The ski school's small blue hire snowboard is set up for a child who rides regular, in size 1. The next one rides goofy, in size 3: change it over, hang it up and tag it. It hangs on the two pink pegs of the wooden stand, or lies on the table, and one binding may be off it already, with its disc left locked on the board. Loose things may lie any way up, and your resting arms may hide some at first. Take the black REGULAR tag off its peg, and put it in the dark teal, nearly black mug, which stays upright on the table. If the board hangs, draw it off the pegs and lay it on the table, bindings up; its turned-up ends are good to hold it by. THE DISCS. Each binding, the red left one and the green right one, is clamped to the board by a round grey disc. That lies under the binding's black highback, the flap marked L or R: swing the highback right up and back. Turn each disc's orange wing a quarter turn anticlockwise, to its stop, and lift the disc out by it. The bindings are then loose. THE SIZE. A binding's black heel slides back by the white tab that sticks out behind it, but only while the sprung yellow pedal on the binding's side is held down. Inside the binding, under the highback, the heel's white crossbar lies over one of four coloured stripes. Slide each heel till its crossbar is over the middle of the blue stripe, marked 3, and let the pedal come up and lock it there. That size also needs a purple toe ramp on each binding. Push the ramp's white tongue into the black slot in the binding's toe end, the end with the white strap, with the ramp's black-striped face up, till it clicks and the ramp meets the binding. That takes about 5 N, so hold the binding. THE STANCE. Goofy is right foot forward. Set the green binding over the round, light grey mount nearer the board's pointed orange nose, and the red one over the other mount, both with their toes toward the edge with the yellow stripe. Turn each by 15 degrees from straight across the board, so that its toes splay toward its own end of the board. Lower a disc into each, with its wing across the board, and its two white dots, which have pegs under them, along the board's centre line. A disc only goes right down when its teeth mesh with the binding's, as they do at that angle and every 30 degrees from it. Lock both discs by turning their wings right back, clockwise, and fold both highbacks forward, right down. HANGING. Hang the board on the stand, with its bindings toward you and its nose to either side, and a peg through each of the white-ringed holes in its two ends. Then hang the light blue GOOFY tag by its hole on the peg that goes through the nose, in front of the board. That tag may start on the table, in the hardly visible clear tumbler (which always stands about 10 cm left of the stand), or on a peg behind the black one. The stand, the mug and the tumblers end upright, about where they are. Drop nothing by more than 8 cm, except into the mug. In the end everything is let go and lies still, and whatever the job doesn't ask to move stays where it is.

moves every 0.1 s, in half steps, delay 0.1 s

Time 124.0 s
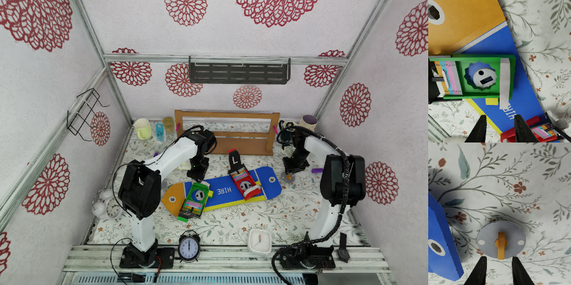C551 R592707375500600500598500520029 L484692357504600498528501596031

L498500504
hold
hold
hold
hold
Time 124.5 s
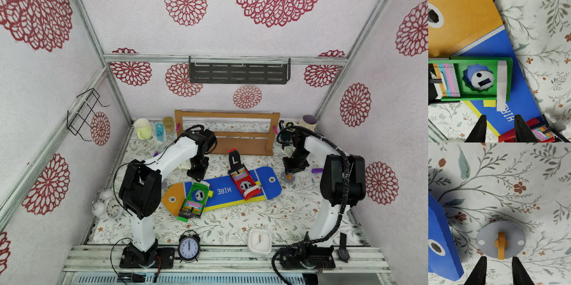C551 R592707375500600500598500520029 L484693358502600499527500596031

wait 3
R501472498 L502518501501502498500
R502442496 L504534502
R502426496 L504546502502504496500
R502446487 L503550504
R500470480494500499500 L506548505
R501492479492500498500 L507546508504504497500
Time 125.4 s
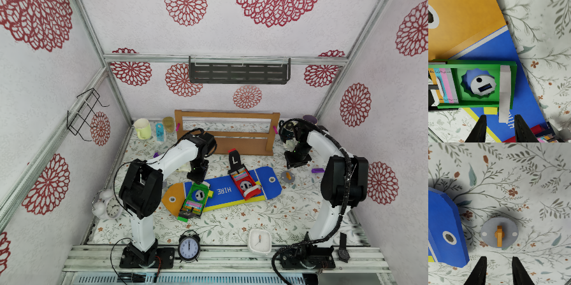C551 R592698377500600503598499520029 L484698357502600498527501596031

R501498485494500499500 L507546508
R502498490 L506538505
R501498494 L506528505
R503498495 L505518504
R502498496 L503514504
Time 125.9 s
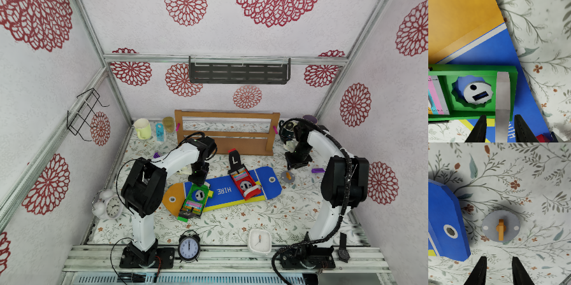C551 R592697375500600500598500520029 L484703358502600499527500596031

L502514501
L501514498
L499512497
L499510497
L500506500
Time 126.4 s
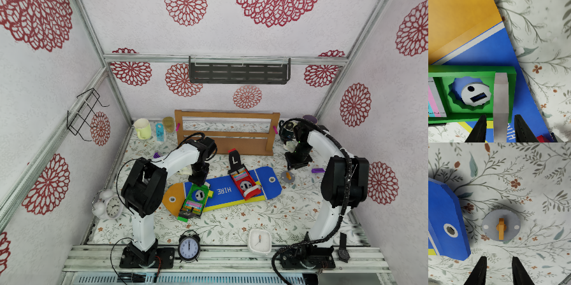C551 R592697375500600499598500520029 L484704358503600500527500596031

hold
L502502501500500500468
L500500500500500500468
L501500498500500500488
L500500500500500500488
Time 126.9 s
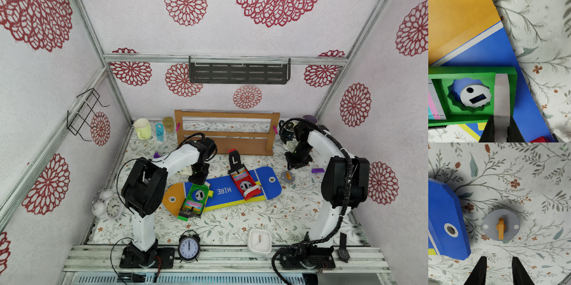C551 R592697375500600500598500520029 L485705358503600500528499596013

L500500500500500500488
L500486500
L501470498
L501442498
L499412497
L497418496
L493440486500516500490
L488464474496532503490
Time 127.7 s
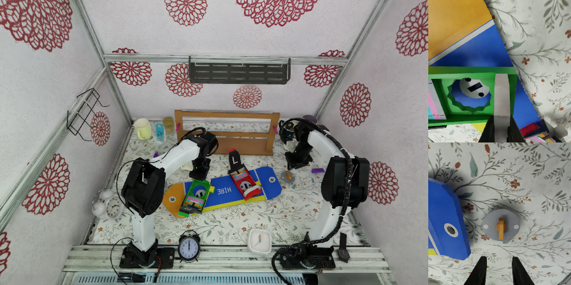C551 R592697375500600500598500520029 L486698360504600501529498596013

L489468473499546502490
L492468474502554501490
L493468472503558499490
L492468474503560499490
L492468474503560499490
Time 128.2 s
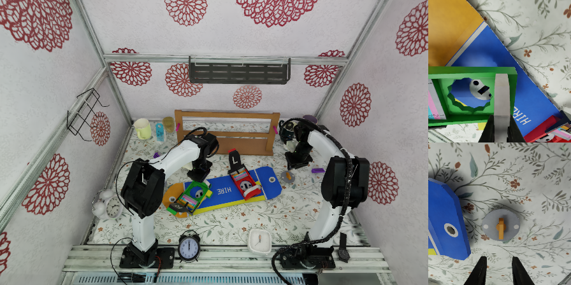C551 R592697375500600500598500520029 L486698357502600499554500584013

L493468477503560499490
L494470475503560499490
L494470475504562500490
L491470476505562498490
L492468479505562498490
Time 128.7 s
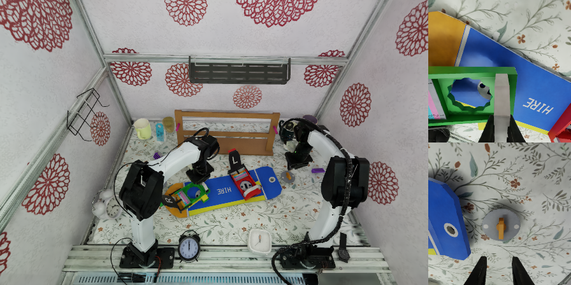C551 R592697375500600500598500520029 L486698354501600498581500559013

L493468481505560498490
L495468482505560498490
L494472480505560498490
L494470480505562498490
L493470481505562498490
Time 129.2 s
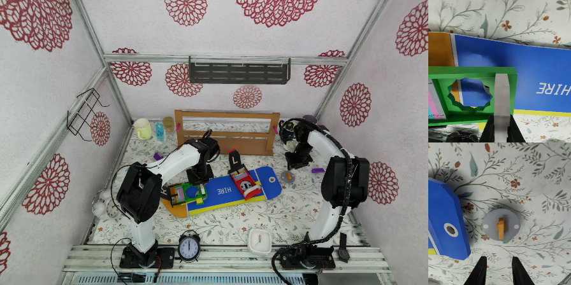C551 R592697375500600500598500520029 L486697351501600497596500527013

L494470484506562496490
L495470482505560498490
L495470482505560498490
L497470483508560497490
L494472484508560497490
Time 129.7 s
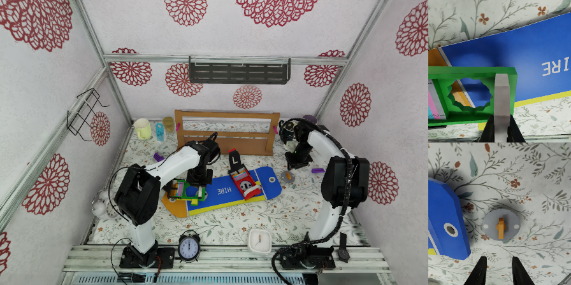C551 R592697375500600500598500520029 L486697348500600497600499490013

L494472484508560497490
L496470489508562497490
L498470490508562497490
L496472489508562497490
L495472487508560497490
